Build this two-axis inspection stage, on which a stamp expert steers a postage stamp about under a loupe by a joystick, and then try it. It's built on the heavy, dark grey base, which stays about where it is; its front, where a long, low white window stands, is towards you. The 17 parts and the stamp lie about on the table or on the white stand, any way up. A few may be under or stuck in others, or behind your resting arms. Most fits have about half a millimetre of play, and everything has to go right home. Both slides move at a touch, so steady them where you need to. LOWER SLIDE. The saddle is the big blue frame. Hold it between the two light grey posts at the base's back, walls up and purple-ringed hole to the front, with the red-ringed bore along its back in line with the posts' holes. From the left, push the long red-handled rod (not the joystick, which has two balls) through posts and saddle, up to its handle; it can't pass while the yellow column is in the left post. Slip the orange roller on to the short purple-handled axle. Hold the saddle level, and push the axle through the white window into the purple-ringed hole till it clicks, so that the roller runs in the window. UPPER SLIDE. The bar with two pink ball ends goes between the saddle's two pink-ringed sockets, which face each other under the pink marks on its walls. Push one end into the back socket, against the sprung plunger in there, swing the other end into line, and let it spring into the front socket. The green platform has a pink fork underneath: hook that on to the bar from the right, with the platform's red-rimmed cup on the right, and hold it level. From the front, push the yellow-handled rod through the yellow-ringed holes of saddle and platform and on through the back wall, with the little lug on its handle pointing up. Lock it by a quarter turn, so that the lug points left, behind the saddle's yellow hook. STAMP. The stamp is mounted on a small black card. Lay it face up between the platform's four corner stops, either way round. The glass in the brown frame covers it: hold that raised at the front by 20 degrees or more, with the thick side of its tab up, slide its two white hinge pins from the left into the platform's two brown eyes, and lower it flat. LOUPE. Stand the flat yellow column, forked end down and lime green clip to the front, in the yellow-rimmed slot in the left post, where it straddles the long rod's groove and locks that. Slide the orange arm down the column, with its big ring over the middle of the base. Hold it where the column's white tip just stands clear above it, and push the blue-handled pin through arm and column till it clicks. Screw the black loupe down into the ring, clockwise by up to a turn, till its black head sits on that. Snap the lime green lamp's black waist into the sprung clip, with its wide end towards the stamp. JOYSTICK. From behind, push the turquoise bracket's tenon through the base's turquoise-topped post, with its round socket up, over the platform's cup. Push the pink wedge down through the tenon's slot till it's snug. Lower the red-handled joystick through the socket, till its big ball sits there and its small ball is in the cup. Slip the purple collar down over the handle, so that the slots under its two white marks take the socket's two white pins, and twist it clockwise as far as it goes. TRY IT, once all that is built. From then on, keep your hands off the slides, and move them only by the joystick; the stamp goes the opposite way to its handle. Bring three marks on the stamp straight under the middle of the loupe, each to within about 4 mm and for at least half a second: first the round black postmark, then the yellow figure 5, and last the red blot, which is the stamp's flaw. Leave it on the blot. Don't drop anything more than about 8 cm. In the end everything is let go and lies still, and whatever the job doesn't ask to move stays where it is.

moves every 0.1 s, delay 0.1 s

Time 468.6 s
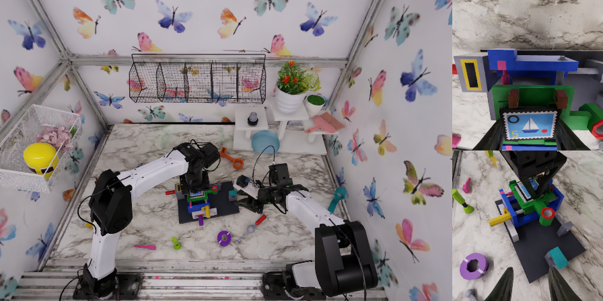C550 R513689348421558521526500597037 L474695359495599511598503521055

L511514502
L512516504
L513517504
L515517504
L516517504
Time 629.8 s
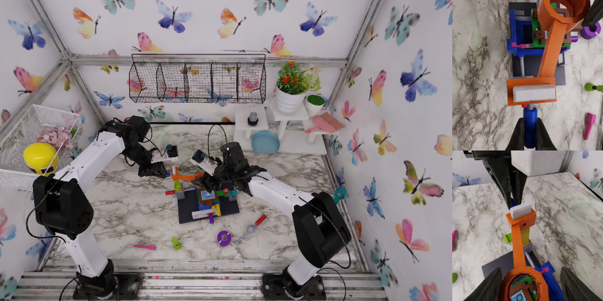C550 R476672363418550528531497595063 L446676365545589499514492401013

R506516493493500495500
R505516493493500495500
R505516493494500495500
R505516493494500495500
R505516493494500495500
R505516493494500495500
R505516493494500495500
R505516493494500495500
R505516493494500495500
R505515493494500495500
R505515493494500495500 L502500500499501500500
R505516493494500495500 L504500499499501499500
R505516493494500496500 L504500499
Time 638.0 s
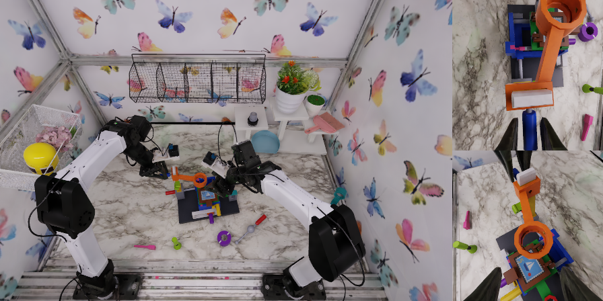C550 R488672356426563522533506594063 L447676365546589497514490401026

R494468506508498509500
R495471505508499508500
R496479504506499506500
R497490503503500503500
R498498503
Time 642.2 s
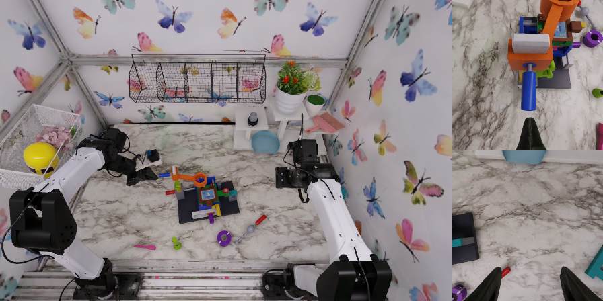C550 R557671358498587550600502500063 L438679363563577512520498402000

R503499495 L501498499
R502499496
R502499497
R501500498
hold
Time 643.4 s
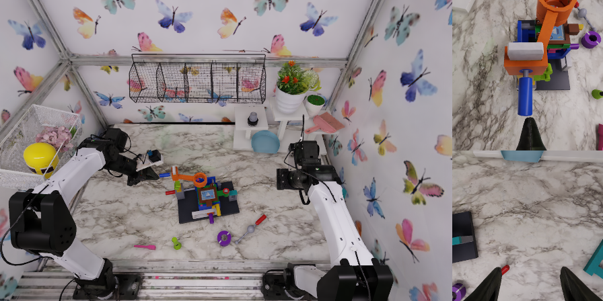C550 R558670356499587550600502499063 L439678362563577511518500402000

L510496506501500497500
L510494507501500496500
L513493507502501495500
L515491507503502494500
L517489508503502493500
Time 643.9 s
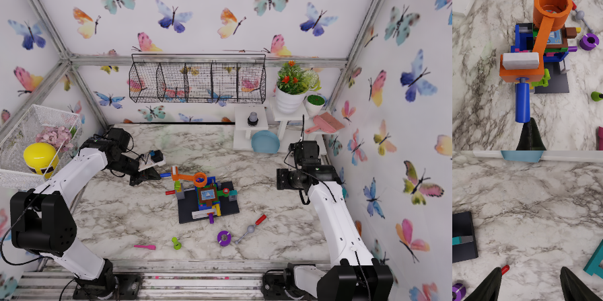C550 R558670356499587550600502499063 L442677362564576511516500401000

L516489508503501493500
L514489508503501494500
L514490508503502494500
L514490508503502494500
L514490508503502494500
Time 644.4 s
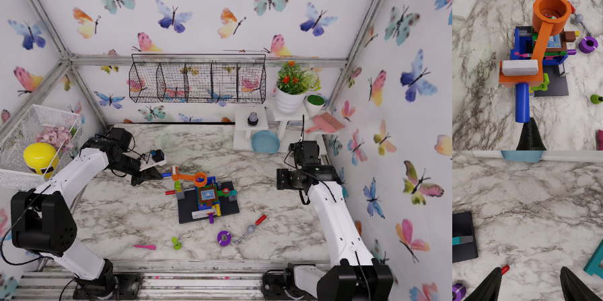C550 R558670356499587550600502499063 L443677362565576511517500401000

L510492508503501496500
L506495507502500498500
L504496507502500499500
L501498507502499500500
L499499507501498501500
L497501506500498502500
L494502506499497502500
L494502505499497502500
L494502505499497502500
L495502505499498502500
L495502505499498502500
L495502505500498502500
L496502506
L497502505
L497502504
L498503503
L498502502
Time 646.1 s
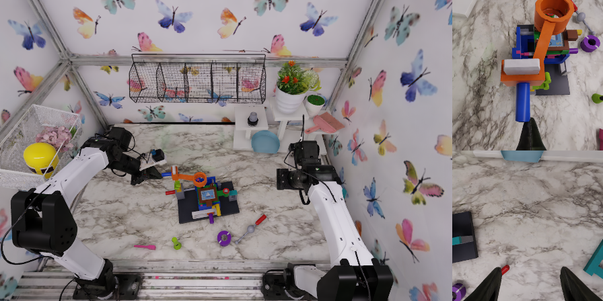C550 R558670356499587550600502499063 L442677363564576511517500402000

L498502502
L498501501
hold
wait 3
R498492524510500500500 L494496497498499498500
R495484547519499500500 L488491493497499496500
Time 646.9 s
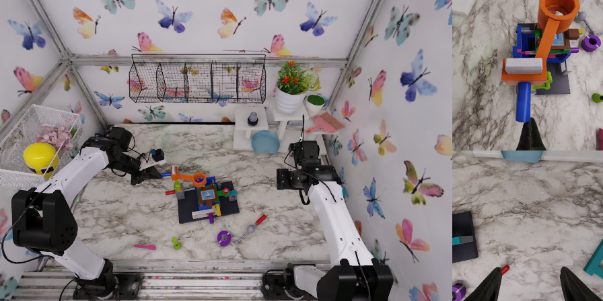C550 R558670357499586550600502499063 L442678363563577511518499402000

R492481569526498501500 L485475495498493490500
R489484582529497501500 L489459495499488483500
R485485586530495501500 L494442492502486478500
R482483587532494502500 L497427489506485475500
R478478585535494502500 L498435487509489480500
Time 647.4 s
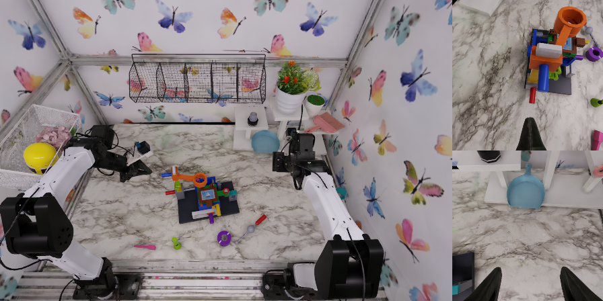C550 R556667380498569572600502501063 L433670365568570522534496406000

R475474584538493502500 L498450488510494487500
R472473577540492502500 L502471491507498492500
R471471572541491502500 L505484494504501494500
R470472559542491502500 L508489494502502495500
R469471550543491502500 L508490494502502495500
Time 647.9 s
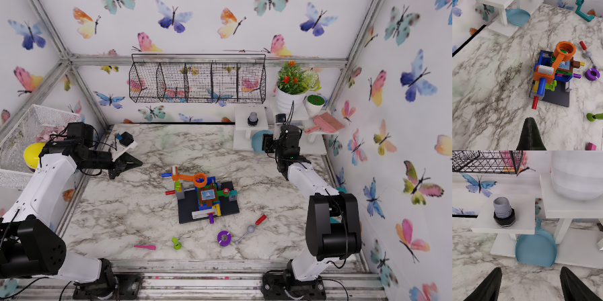C550 R549665409492537593600502508063 L430657363571561534544499410000

R468480536539491502500 L508490494502503496500
R468489526535491502500 L508490494502503496500
R474502523521493500500 L507491494502503497500
R479512525509495499500 L505493494502502498500
R486505519504497499500 L503495496
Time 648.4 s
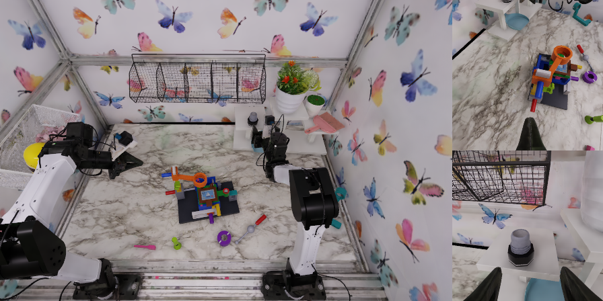C550 R539668423483506598599500517063 L431655363573559534543499410000

R490495513505497499500 L502499497
R492494505504498499500 L501502499
R493498504503498499500 L500504499
R493499504502498499500 L500503500
R493499504502498499500 L500503500
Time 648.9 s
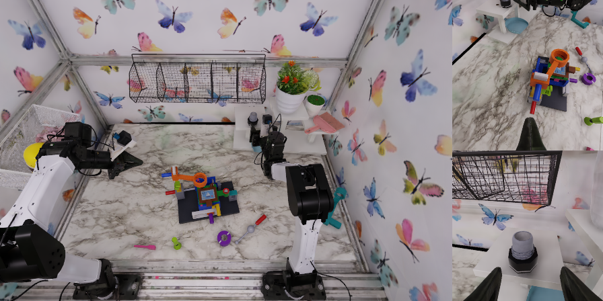C550 R538668426483504598598499518063 L431654362574557535542500409000

R494500504 L500503500
R496502502 L500503500
R498503501 L500503500
L500503500
L499503500
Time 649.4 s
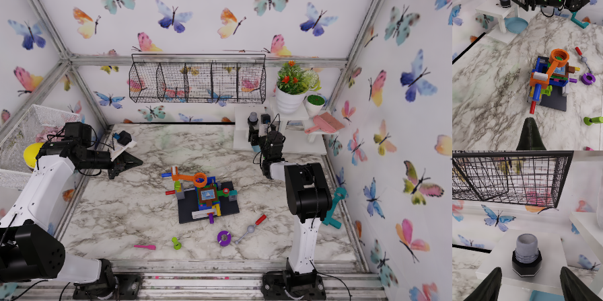C550 R536668427481502598598498519063 L431654362574557535542500409000

L499502500
L500502500
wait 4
R496501506501495501500
R491502512502490502500
R495502515502492502495
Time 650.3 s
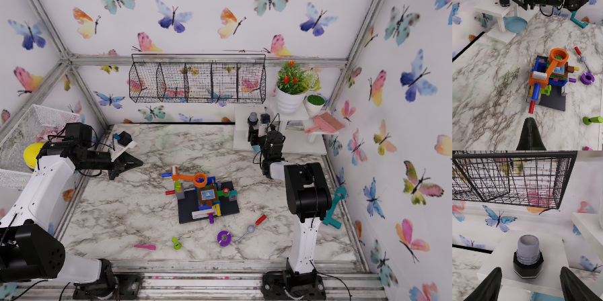C550 R535668428478501598598498522063 L431654362574558534542499409000

R501503514501496503495
R504502514499499502500
R504500515
R504501511
R503506510497501502500
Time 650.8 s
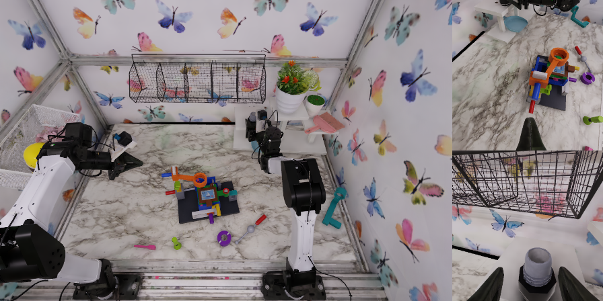C550 R532667434472498596596498528059 L431654362574558534542499409000

R503509509496501502500
R503509510496501502500
R504508508496501502500
R504507507496501502500
R503506508497501502500
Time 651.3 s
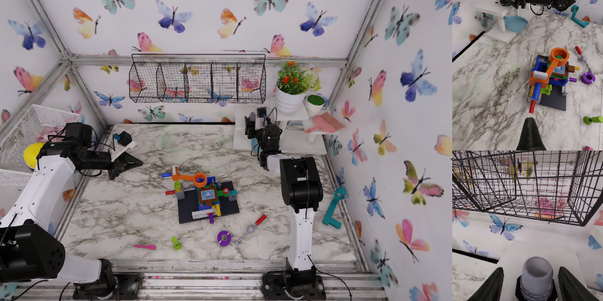C550 R532667437472497596596498528059 L431654362574558534542500409000

R503505509497501502500
R504507507496501502500
R504508504496501502500
R505508502496501502500
R505508502496501502500
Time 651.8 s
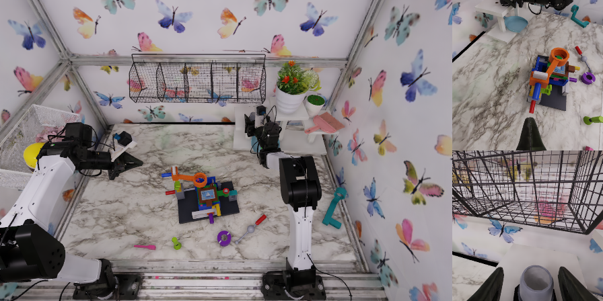C550 R531667439472497596596498528059 L431654362574558534542500409000

R505507502496501502500
R505507502496501502500
R504506501497501501500
R503505501
R502503500
